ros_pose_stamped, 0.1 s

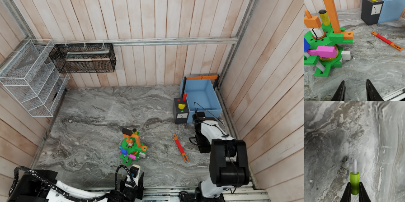R 232 -364 51, -9 -28 -96, -99 -4 11, 13. L 103 -19 114, 86 -30 -42, -33 -94 0, 32. Camera -115 -96 903, 63 1 -78, -2 -100 -3
right_pose: {position: {x: 0.2316, y: -0.3635, z: 0.0506}, orientation: {x: 0.717, y: -0.680, z: 0.064, w: 0.135}}
right_gripper: {position: 0.0132}
left_pose: {position: {x: 0.1029, y: -0.0188, z: 0.1136}, orientation: {x: 0.832, y: -0.140, z: 0.530, w: 0.090}}
left_gripper: {position: 0.0319}

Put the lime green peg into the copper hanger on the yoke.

right_pose: {position: {x: 0.2282, y: -0.3093, z: 0.0785}, orientation: {x: 0.739, y: -0.671, z: -0.036, w: 0.048}}
right_gripper: {position: 0.0000}
left_pose: {position: {x: 0.1030, y: -0.0189, z: 0.1136}, orientation: {x: 0.831, y: -0.139, z: 0.530, w: 0.091}}
left_gripper: {position: 0.0323}
